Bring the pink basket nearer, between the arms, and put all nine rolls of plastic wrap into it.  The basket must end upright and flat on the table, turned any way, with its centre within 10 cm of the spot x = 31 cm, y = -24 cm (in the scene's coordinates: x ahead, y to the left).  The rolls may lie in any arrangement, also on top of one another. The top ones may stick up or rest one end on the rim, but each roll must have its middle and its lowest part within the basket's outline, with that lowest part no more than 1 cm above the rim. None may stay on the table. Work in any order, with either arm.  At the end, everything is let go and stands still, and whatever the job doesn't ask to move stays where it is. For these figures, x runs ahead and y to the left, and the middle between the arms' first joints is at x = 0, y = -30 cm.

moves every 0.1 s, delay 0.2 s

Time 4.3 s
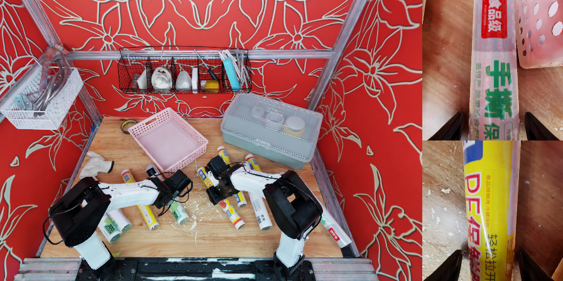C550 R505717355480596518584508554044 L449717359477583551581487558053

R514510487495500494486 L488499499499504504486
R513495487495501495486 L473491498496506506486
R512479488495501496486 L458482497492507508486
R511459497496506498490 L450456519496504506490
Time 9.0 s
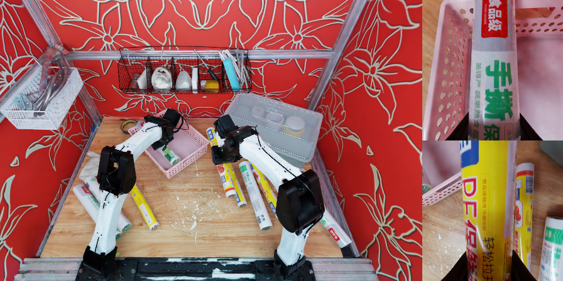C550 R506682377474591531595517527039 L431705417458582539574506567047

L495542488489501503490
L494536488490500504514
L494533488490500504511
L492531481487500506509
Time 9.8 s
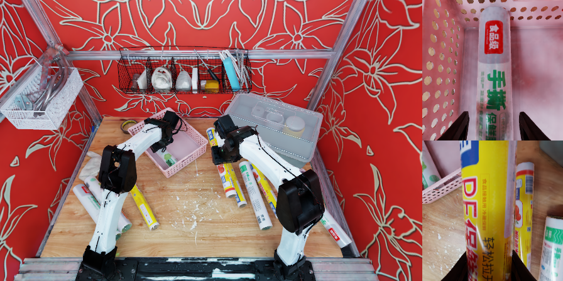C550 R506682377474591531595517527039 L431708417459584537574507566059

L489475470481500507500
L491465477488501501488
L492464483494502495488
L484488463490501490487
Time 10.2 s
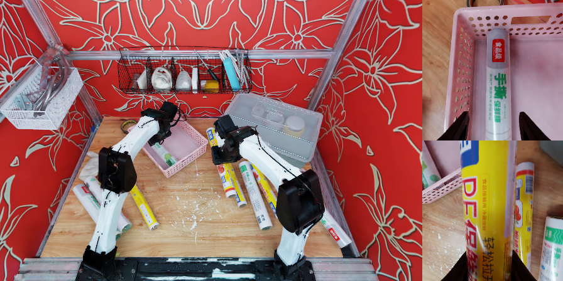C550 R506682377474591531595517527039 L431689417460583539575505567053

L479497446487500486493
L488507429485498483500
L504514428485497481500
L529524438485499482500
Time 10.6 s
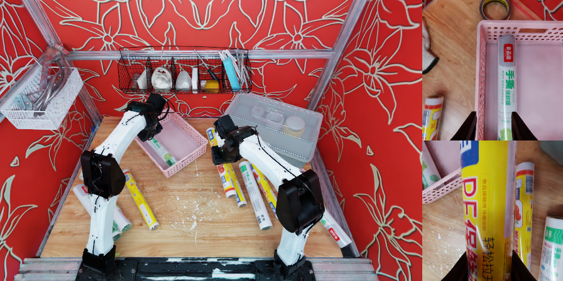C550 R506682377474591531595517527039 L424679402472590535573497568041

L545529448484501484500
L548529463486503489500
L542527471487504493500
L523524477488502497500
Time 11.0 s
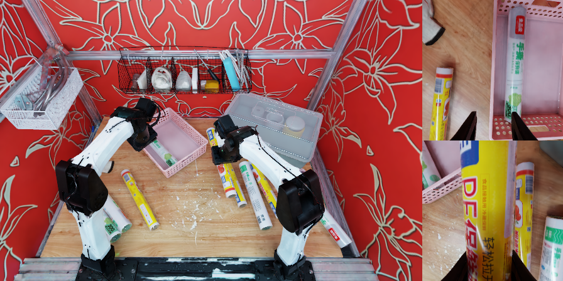C550 R506682377474591531595517527039 L434679391486594531574489567041

L509523481489500500500
L501523483489499501500
L499522484489499502500
L499522484489499502500
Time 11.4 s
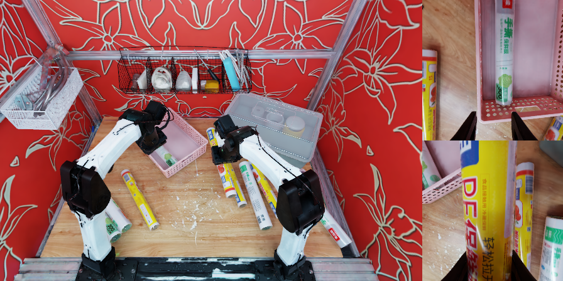C550 R506682377474591531595517527039 L440679389490595531575487565041

L499522484489500502500
L499522485490500502500
L498519488491500502500
L499514493494500502500
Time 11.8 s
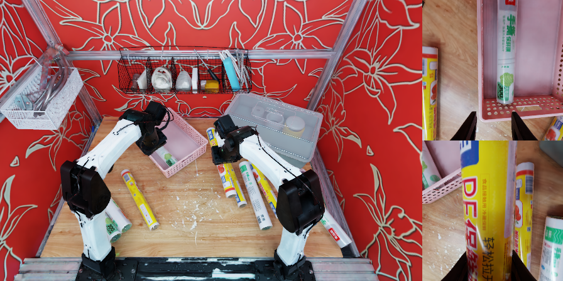C550 R506682377474591531595517527039 L440681387490596527574489566041

L500509497496500502500
L500507499
L500504500
hold
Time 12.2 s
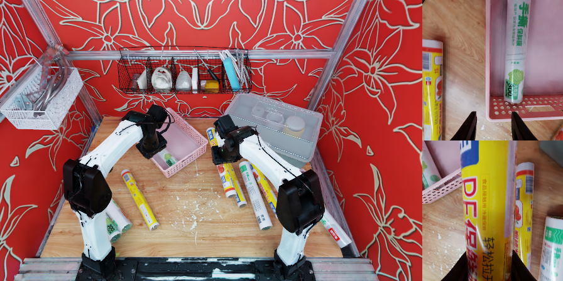C550 R506682377474591531595517527039 L439684385489597521574494567041

hold
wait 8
L503507512504501496494
L507515522506503493494
L506531519505503493500
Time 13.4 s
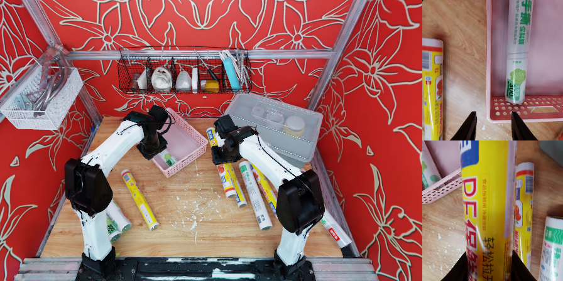C550 R506682377474591531595517527039 L440685385489597522574494567038

L505542513503502495500
L501547505500501497500
L501545502498501498500
L501532502
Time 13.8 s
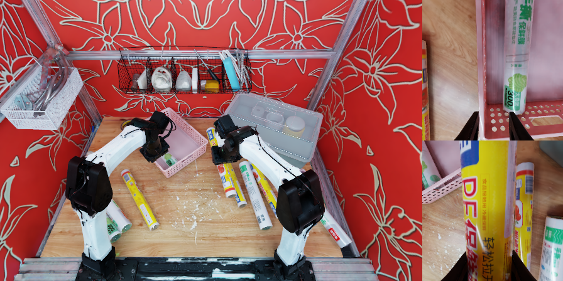C550 R506682377474591531595517527039 L440697387491597522575492566035

L500522502499501498500
L500510502500501497465
L501504503501501497465
L503499502502503497487
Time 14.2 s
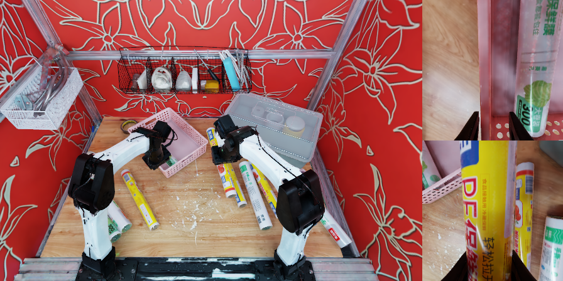C550 R506682377474591531595517527039 L440705386490598520575494566014

L504495500502505498495
L507494490503509498495
L510494481503512497495
L512495463502517498495
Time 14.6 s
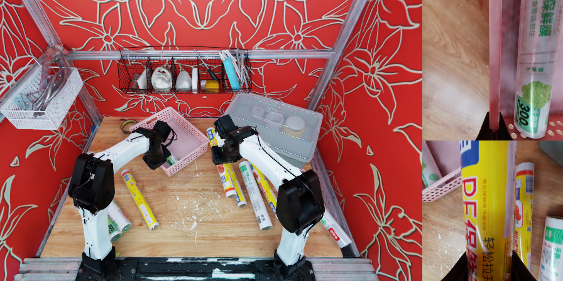C550 R506682377474591531595517527039 L440705386492597522576491565006

L515495450501519498495
L516495442500521498495
L516496441499521498495
L515496442499521498495
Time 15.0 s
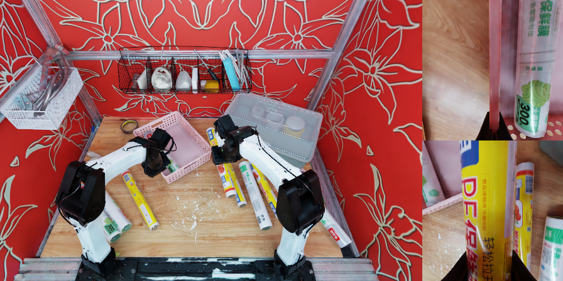C550 R506682377474591531595517527039 L443705373495597524583491555006

L515496442499521498495
L515496442499520499495
L514497443498519499495
L511497453498516499495
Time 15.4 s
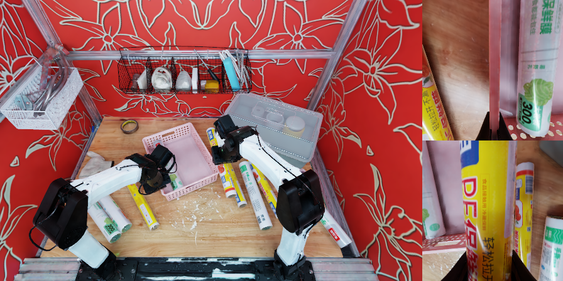C550 R506682377474591531595517527039 L446705355499597524592492539006

L508497463499513499495
L504496477499508499495
L501496486499506499495
L499496492499504499523
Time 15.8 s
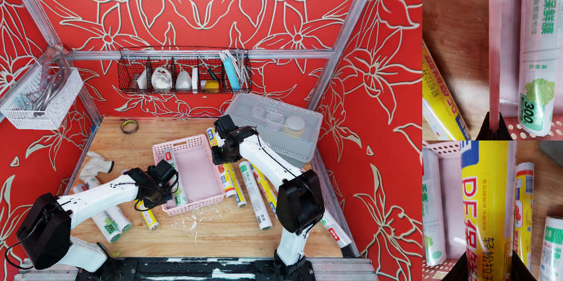C550 R506682377474591531595517527039 L450705343502597523596492526006

L499496493499503499523
L495493489497503501517
L492491486495502502500
L489478487495501503500
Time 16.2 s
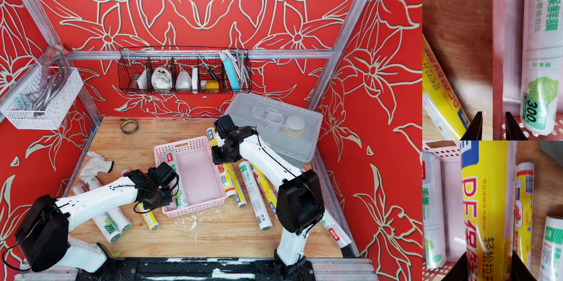C550 R506682377474591531595517527039 L449705341501598522597493525027

L487466489495500504500
L480448500498496503505
L471439507501493504505
L455447518502485504522
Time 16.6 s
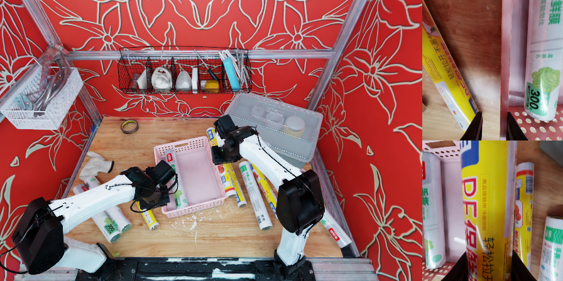C550 R506682377474591531595517527039 L447697339498598519597497525030

L443458524502479505520
L438478522499477506521
L442488520498478505511
L458497513498484504505
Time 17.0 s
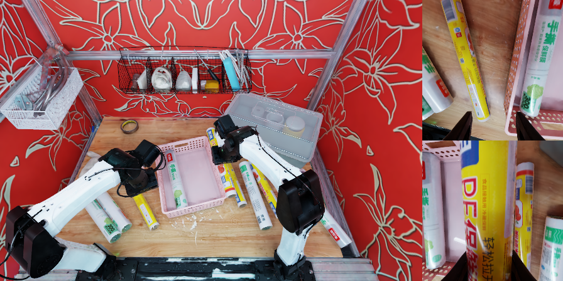C550 R506682377474591531595517527039 L433683348492597521589497545056

L472499510498490503500
L486498506500496502500
L493496505
L495496504
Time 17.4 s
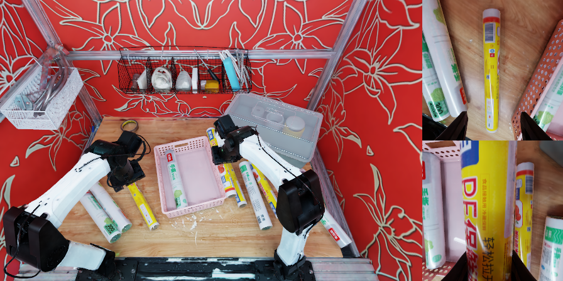C550 R506682377474591531595517527039 L422683351487598517582501558062

L496496504
L496496504
L496496504
L497497504
L498498502
hold
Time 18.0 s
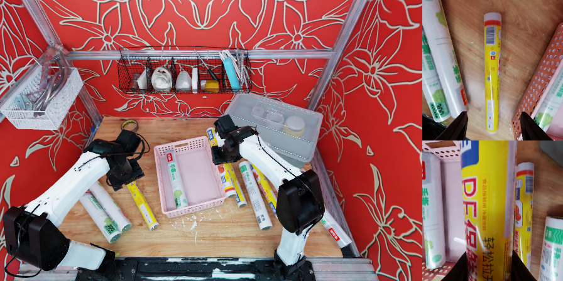C550 R506682377474591531595517527039 L422682352487597518581501558062

hold
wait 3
R503502501501503491490 L502508509506500499500
R506503502501506483490 L505515518512501498500
R489504514506507476490 L505535516512501498500
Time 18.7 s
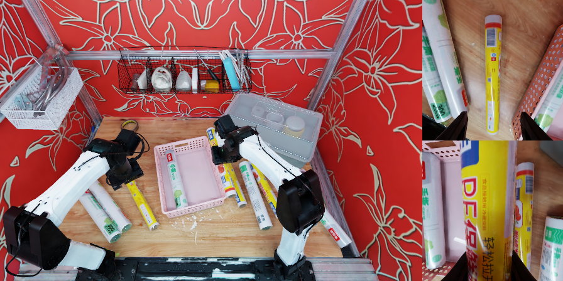C550 R506682377475592531595516527039 L421682352486597518581501558062

R471507528510506472490 L505546514510501498500
R455526532512505478490 L505553511508501498500
R451541529514505485490 L505556510506501498500
R477560505503503488490 L504555507504501499500
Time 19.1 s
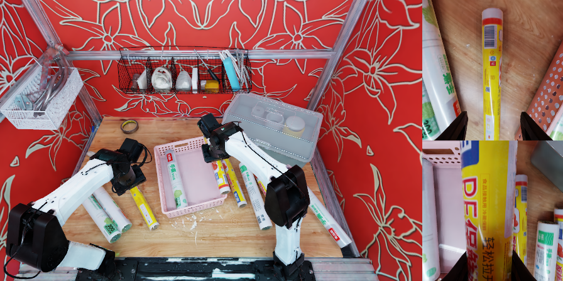C550 R495682382494591540596495527039 L421697353485597521581500558062

R495569490494501490490 L503552504503501499500
R506563494490501492490 L502541503503501499500
R508556505491502494490 L502532501502501499500
R503546511493502496490 L502521501
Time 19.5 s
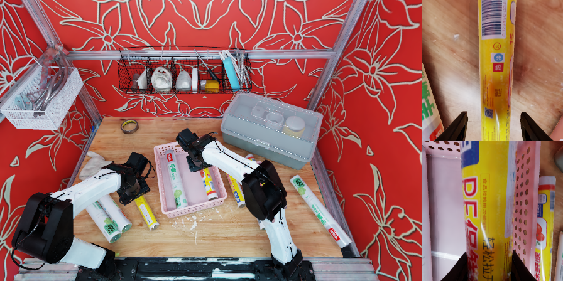C550 R490699379503592538595485528039 L420714351485597519582502558062

R501538511494501497490 L501515499501501500500
R498528509496500498490 L501509499501501500462
R496521508497500499490 L501506499501500500462
R497515506498500499505 L503503498501503499481
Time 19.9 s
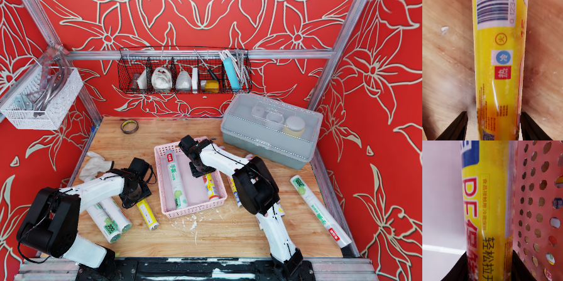C550 R491711381508595531595483527039 L420718352485597520582501558044

R499513505 L506500499501506498486
R502512502497500497514 L515485507505516495486
R503513500496500497510 L525469515509524492486
R509505493494500494506 L526451516511528490490
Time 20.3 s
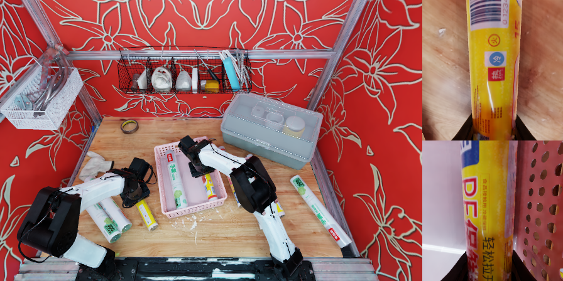C550 R490712382507595531595484528043 L421718352485597520584502554039

R516500485491500492500 L524439515511529490490
R518483482490500491500 L517433511508523492490
R518466482490500491500 L510434506505516494490
R512450488492499494500 L508442506504510496490
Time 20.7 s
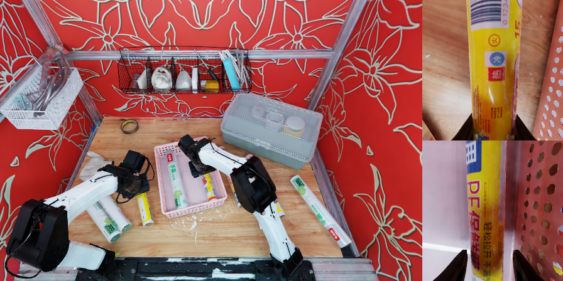C550 R492710380510596528594482528049 L426702358499595533594490532039

R509445491493498495500 L507450505505506497490
R507444500498497503511 L507466502504504497490
R505447507501495509511 L506477501504503496490
R527470503497495512507 L506487499503502496490
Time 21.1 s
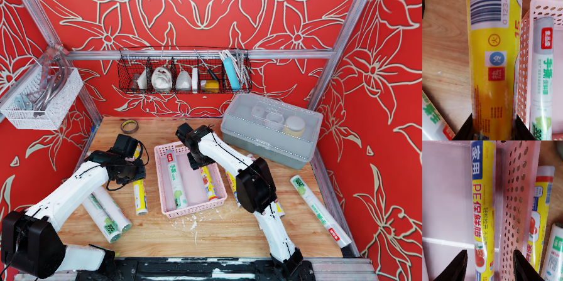C550 R490689382507595530594484529054 L427686362502593537596488525039

R544479501495494515500 L506489500503502496490
R564491494492497514500 L507489502504502496490
R569497495492499513500 L507488503505502496490
R553504496493500509500 L507488504505502496490
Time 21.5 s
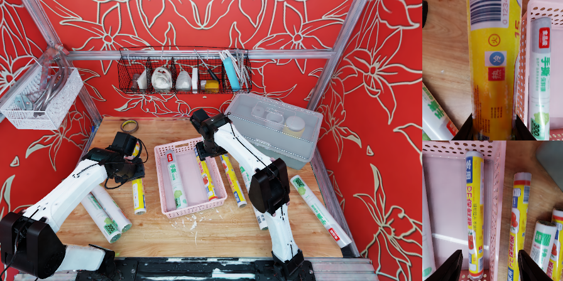C550 R506681382495597525596497529061 L426685361501594535596489525039

R536507497494500506500 L507488504505502495490
R513507498496498504500 L507489504505501496490
R500506496497496503500 L505492503504501497490
R496503497498496502500 L503495504503500498490
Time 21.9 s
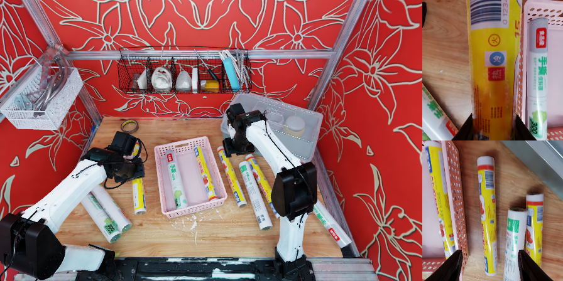C550 R523681382490597521597505523061 L427683361504593537596487524039

R497502497499497502500 L503498504
R498502498 L502499503
R498502498 L501500502
R498502498
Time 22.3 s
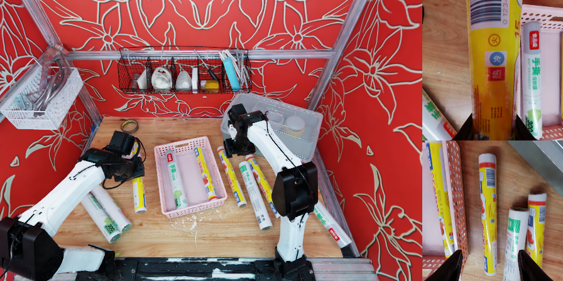C550 R523681381488597520597506525061 L428682361505592539596485523039

R499502499
R500502499
hold
hold
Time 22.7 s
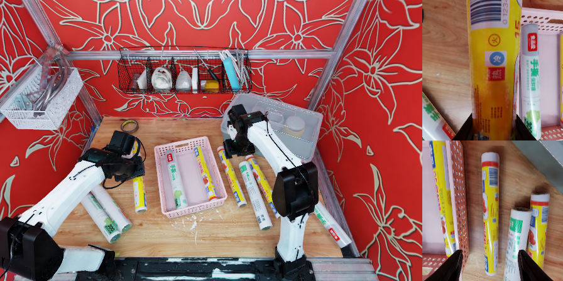C550 R522681381487597520596507527061 L428682362506592540596484523039

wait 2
R492512501496499505500
R483525501492497510500
R484543507492497511500
R489560514493498510500
R495571511494499506500
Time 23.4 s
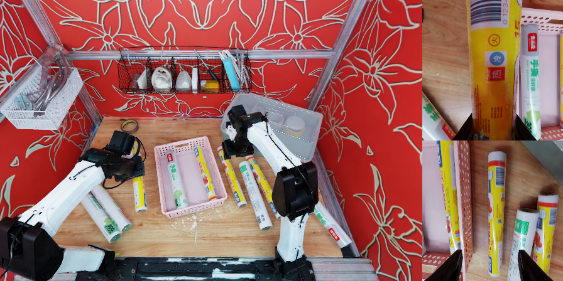C550 R519684381480597517595515528061 L428682362506592540596484523039

R497571507496500503500
R497562503497499501500
R498555502498499501500
R498544502498500500500
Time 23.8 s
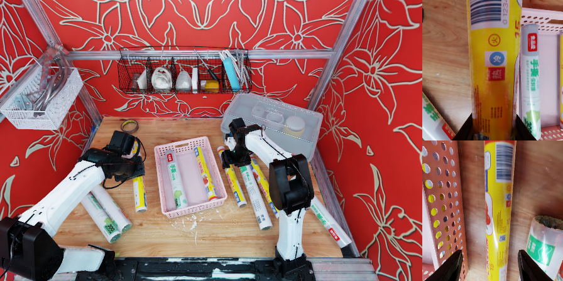C550 R519705380477597509594520527061 L428682362506592540596484523039

R499538499497500500500
R499527500497500500488
R500520499497500500488
R500516497497500499468
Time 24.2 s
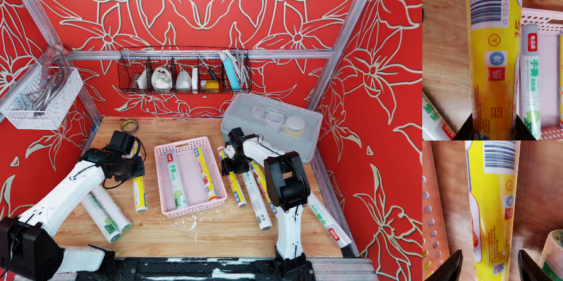C550 R519715380477597508594520527056 L428682362506592540596484523039

R501515495496500499474
R503504491494500498486
R505495487492500498486
R505479484491500497486
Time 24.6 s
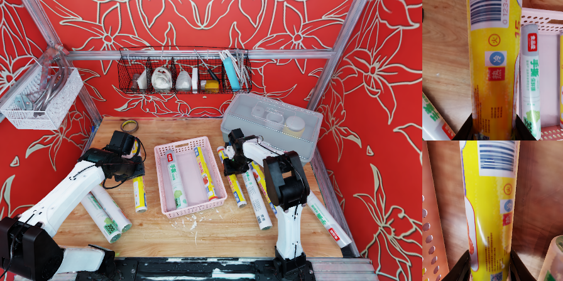C550 R519715380476597509594521527039 L428682362506592540596484523039

R506463482490501497490
R501444495497503497490
R495429508505506498490
R482425518513505500490
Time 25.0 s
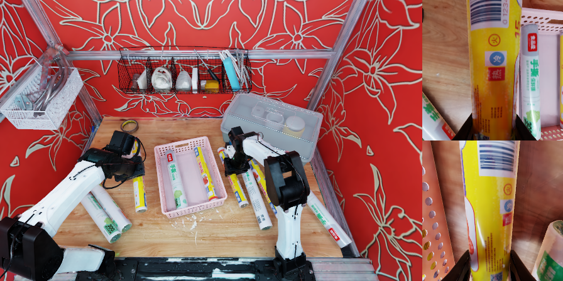C550 R520708378478598502594520526038 L428682362506592540596484523039

R471430520516504501490
R472449513512502501490
R479465509508502500490
R493481505503503499490
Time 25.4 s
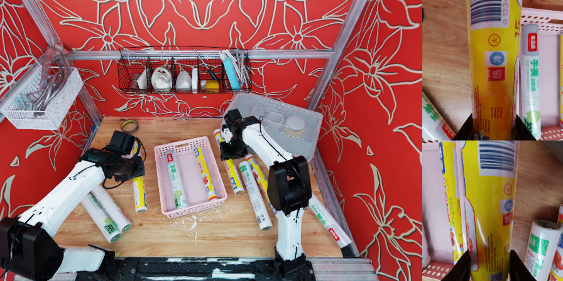C550 R511686385475595519594519529038 L428682362506592540596484523039

R500491503501503498490
R503497503500503498490
R503500503499503498490
R502499504500503499490
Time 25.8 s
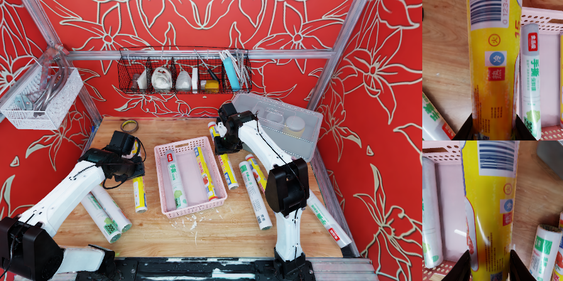C550 R509682385475594521594519530038 L428682362506592540596484523039

R501499505500503499490
R500500505
R500502503
R501505502
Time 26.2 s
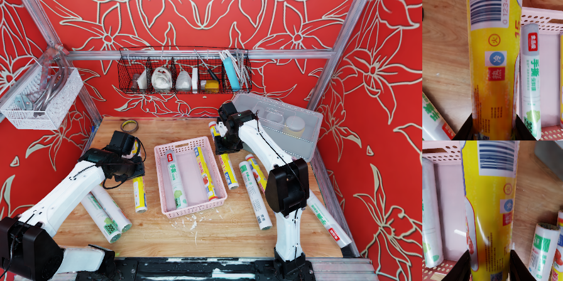C550 R509680386475594522594518528038 L428682362506592540596484523039

R501506500
R500504500
hold
hold
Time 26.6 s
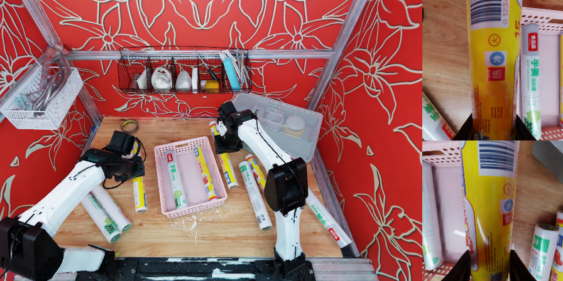C550 R509681386476595521595518527038 L428682362505592540596484523039

hold
R497501498500503497490 L504500507500499500490
R494502497500505495490 L508500514500497500490
R476502493500506491490 L517499524500499500490
R459501490500506488490 L525494533501501499490
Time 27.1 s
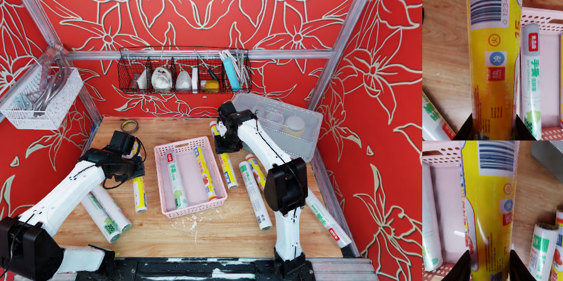C550 R509682386479595522596516525038 L428683362504592538596485524039

R431502501507504493490 L522491529503501499490
R414506511513503498490 L515491521503501499490
R434527495509502498490 L507492511
R457544478505501497490 L504492509
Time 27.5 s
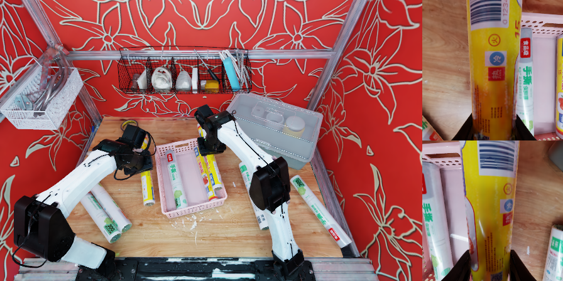C550 R487683385485595527596508526038 L434684369505593537596486523039

R488558475495501495490 L503493507
R501557486491501496490 L503494506
R499534508495502501490 L503494506
R496533514495501502490 L503495506
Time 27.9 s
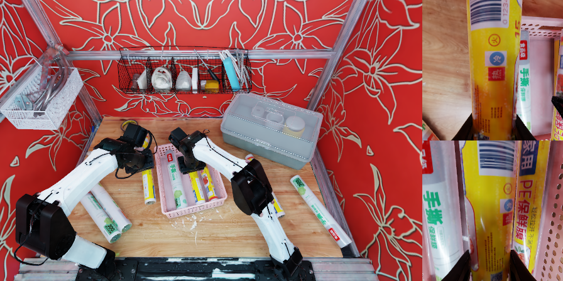C550 R478702376492597521596502528038 L434683370505593538596486523039

R497532510495500501490 L503496505
R496524507496499501490 L502498502
R496512505
R495505505
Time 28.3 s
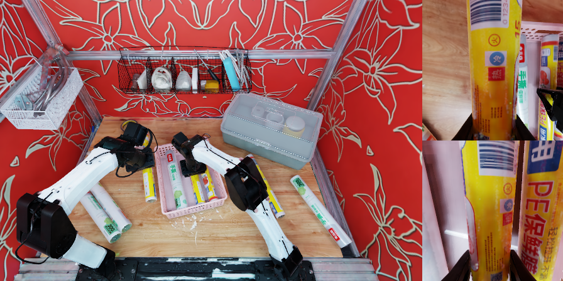C550 R478713378494599515597502526038 L435682371505592539596485523039

R496502505500499502514
R497502504500499501511
R498500501500500501508
R501498496500502501500
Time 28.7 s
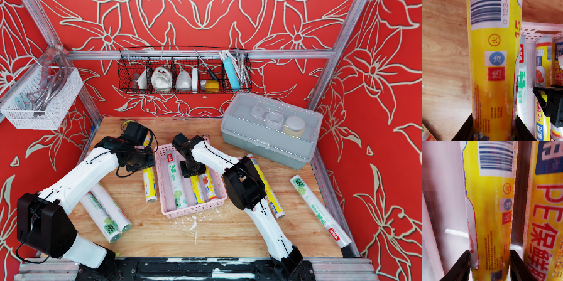C550 R477714379493599515597503526050 L435682371505592539596485523039

R509489478501503500500
R516478460501503498500
R535453434499503495500
R544430420500501494500
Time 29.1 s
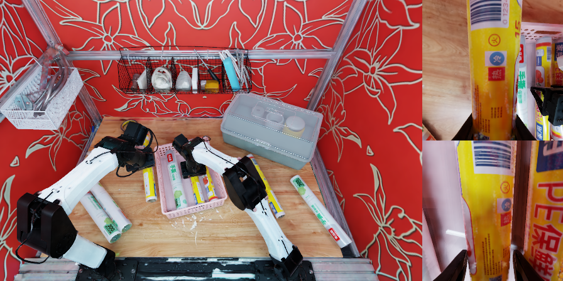C550 R481716374495599512597502523049 L435682371505592539596485523039

R551422424502500496510
R554425434503500498510
R557444455503499499510
R560462467503497499505
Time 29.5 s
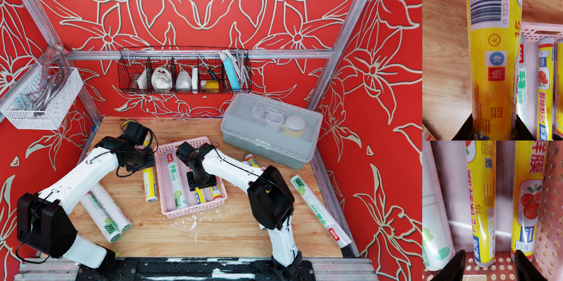C550 R492692351495599515597501525058 L435682371505592539596485523039

R561482482503495499500
R560493493503493500500
R564498508503493500500
R567499517503492499500
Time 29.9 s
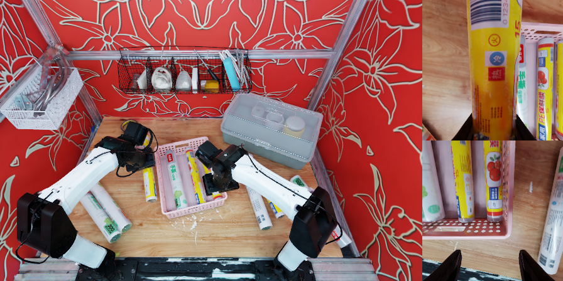C550 R510682344493598519597502524063 L435682371505592539596485523039

R568499527502496499500
R565500530502498499500
R547500524501499500500
R531501517500498500500
